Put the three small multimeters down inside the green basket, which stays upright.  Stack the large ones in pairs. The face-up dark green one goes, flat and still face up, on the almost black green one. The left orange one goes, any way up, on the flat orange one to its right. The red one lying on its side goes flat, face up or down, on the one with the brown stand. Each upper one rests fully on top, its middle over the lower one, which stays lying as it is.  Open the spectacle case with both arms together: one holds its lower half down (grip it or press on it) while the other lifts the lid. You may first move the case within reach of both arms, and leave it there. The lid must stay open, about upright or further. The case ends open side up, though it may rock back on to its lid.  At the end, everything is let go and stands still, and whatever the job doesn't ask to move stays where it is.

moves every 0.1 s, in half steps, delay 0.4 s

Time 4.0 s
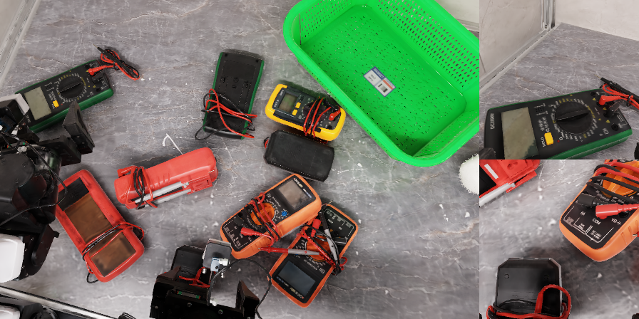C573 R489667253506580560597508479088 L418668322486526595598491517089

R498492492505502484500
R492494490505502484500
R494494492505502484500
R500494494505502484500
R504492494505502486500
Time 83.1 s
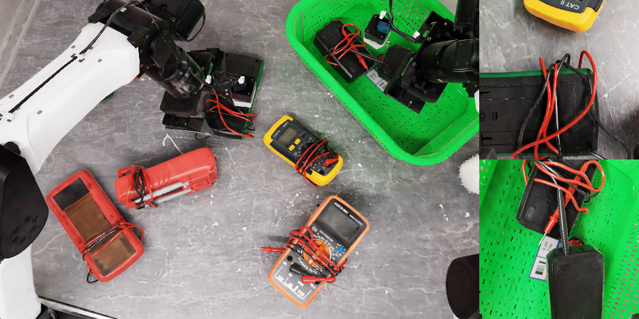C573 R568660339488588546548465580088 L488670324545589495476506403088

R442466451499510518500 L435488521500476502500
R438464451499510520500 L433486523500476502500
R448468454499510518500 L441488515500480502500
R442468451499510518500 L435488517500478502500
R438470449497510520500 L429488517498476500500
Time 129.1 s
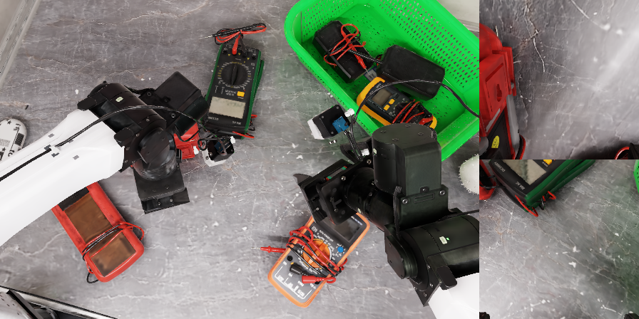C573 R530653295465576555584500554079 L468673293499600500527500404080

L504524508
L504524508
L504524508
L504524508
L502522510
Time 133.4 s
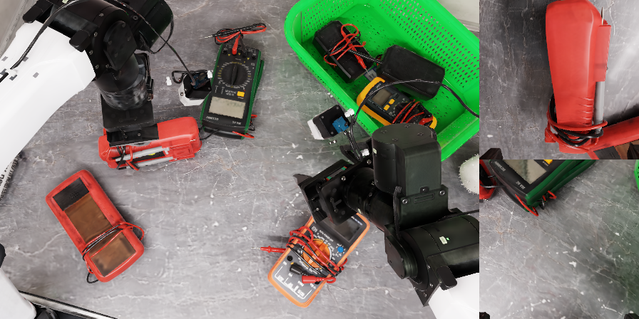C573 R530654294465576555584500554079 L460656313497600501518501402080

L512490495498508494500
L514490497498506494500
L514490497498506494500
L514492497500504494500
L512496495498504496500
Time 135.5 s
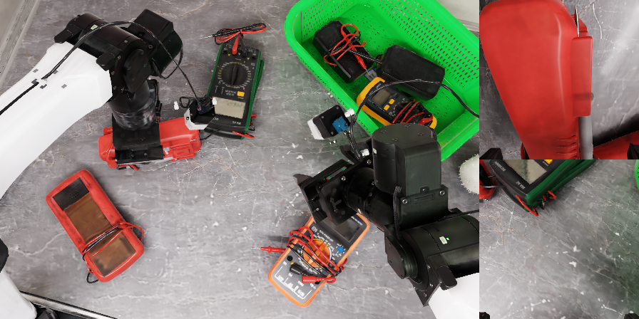C573 R530654294465576555584500554079 L460668308496600493514494401080

L504502508510496494500
L502502504508496496500
L500506502506498496500
L500508502506498496500
L500510502506498498500
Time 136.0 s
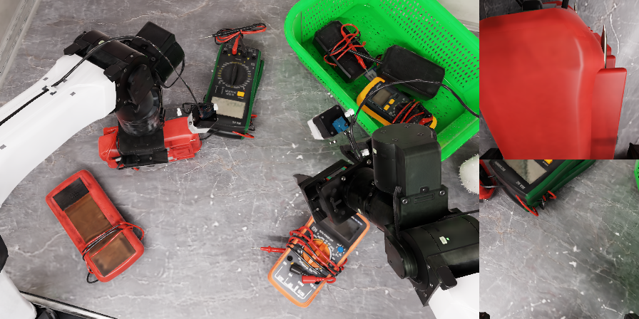C573 R530654294465576555584500554079 L461674309498600496515497401080

L500508502506498498500
L500502502506498498500
hold
hold
hold
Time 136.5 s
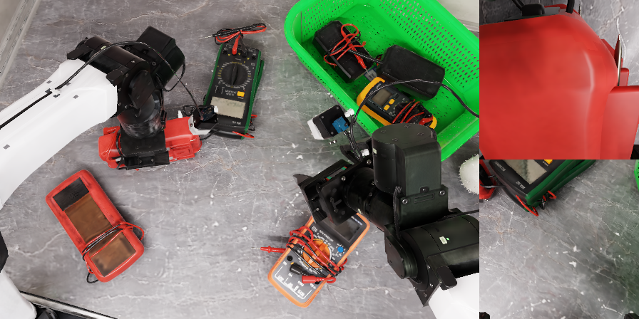C573 R530654294465576555584500554079 L461677310498600498515498401080

hold
L498496500
L500492502
L500490502
L500490502
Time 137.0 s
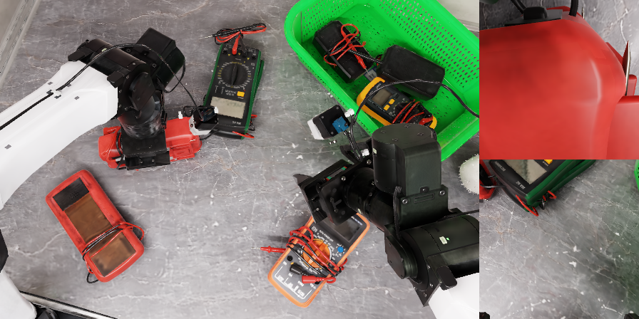C573 R530654294465576555584500554079 L461678310499600498515499401080

L498494502
hold
hold
hold
L498502500500500502494
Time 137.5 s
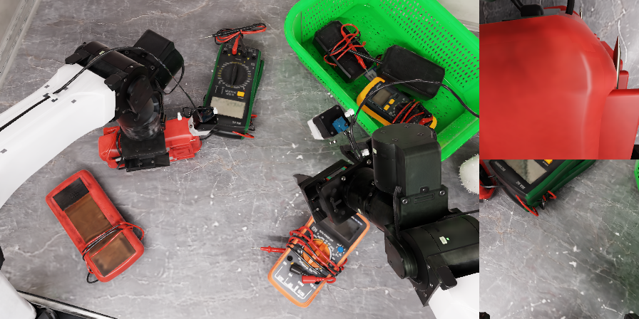C573 R530654294465576555584500554079 L461677310500600500516500401080

L498502500498500500494
L498502500498500500489
L500502500498500500489
L500502500500500500489
L500502502500500500489
L500502502500500500489
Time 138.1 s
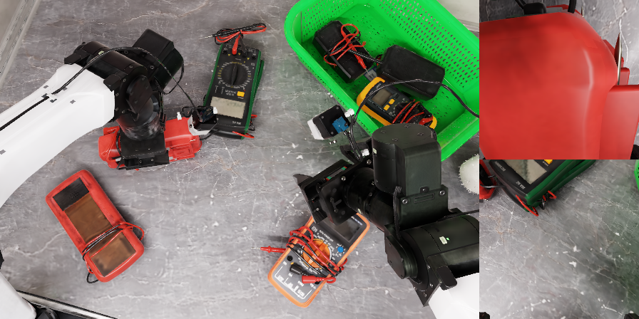C573 R530654294465576555584500554079 L461677310499600500516500401073

L500502500500500500489
L500502500500500500489
L500502500498500500489
L500502500498500500489
L500502500498500500494
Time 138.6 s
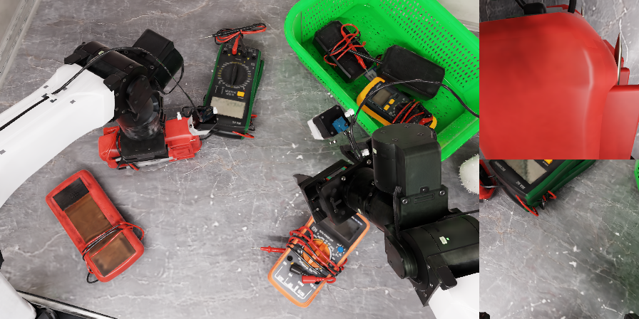C573 R530654294465576555584500554079 L461677310499600500516500401052

L502502500500500500494
L502502500500500500494
L502502500500500500504
L500494500
L500486500
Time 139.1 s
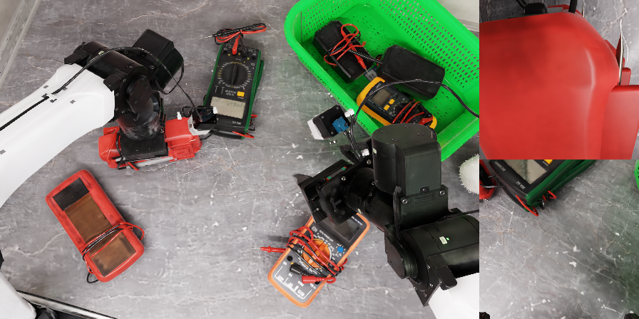C573 R530654294465576555584500554079 L461677310499600500516500401048

L500468502
L500452502
L502436502
L502424502
L500440500
L498456496
L496472494
L496476496
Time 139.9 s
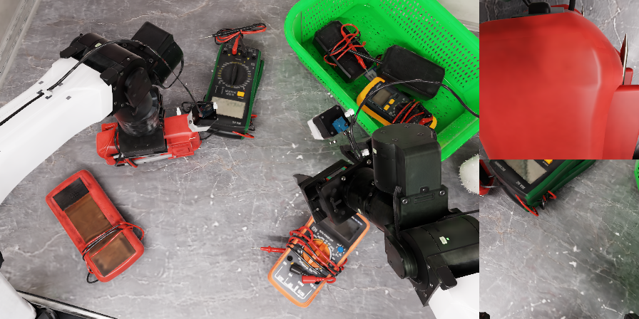C573 R530654294465576555584500554079 L461673310499600500516500401047

L500476500
L502476502
L502476504
L502478504
L500484502
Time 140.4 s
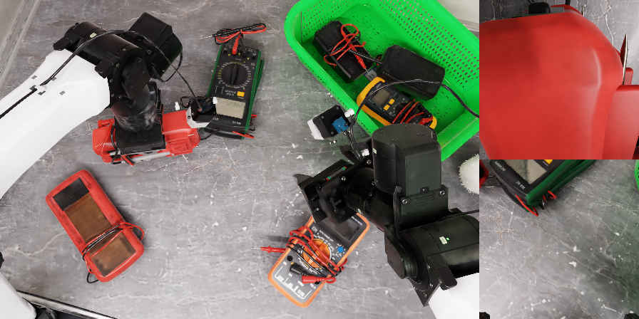C573 R530654294465576555584500554079 L461669310498600498516499401047

L500488500
L500490500
L500496500
hold
hold
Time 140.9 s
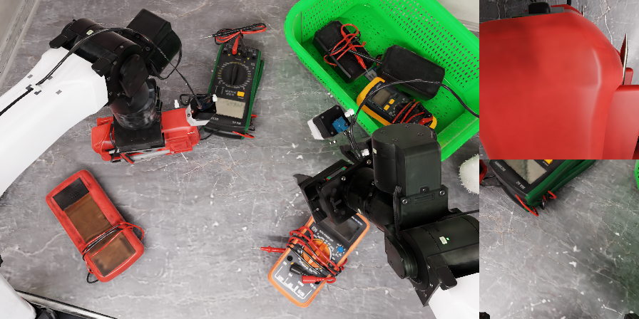C573 R530654294465576555584500554079 L461667310499600499516499401047

hold
L488502509508490508500
L473502519515480517500
L461502526521470525500
L453506528525466531500
L451510530527464533500
L449512530526464535500
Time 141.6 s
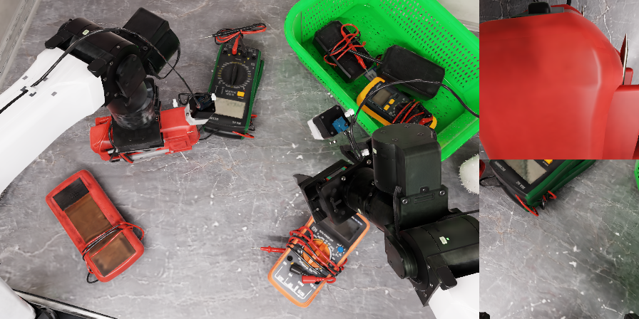C573 R530654294465576555584500554079 L461666310498600501518501402047

L447512530528464535500
L445512532528462537500
L443516532530462537500
L442520534530464539500
L440526533532464541500
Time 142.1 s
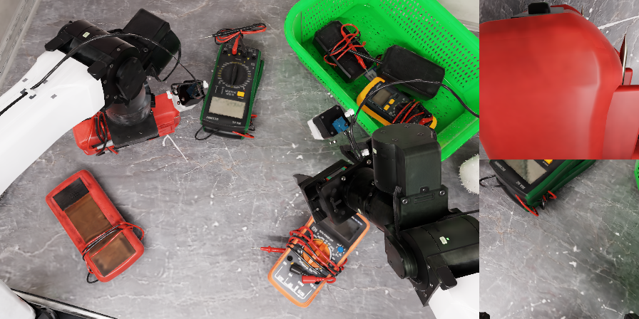C573 R530654294465576555584500554079 L454665314483598510533516407047

L440530535532466541500
L438536535534466544500
L438536537534468544500
L436534539538468544500
L436532541540470544500
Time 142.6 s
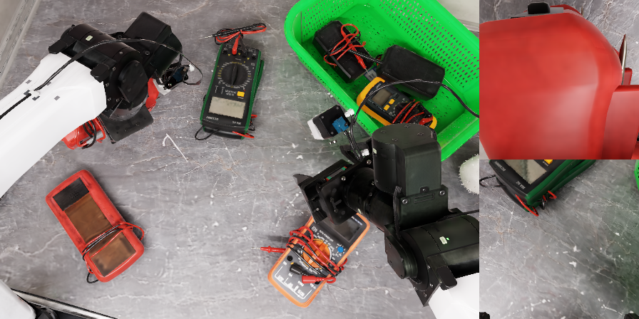C573 R530654294465576555584500554079 L446664319463590522549539422047

L434530541544470544500
L434528541544472544500
L430526541546472546500
L428524541546472546500
L428522539546472546500
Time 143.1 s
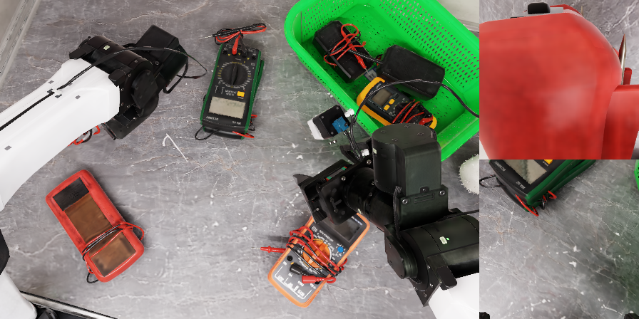C573 R530654294465576555584500554079 L439667324445578530554560441047

L434520533542476544500
L443516528536480542500
L453516518526486535500
L463518512519492531500
L470518507513494529500
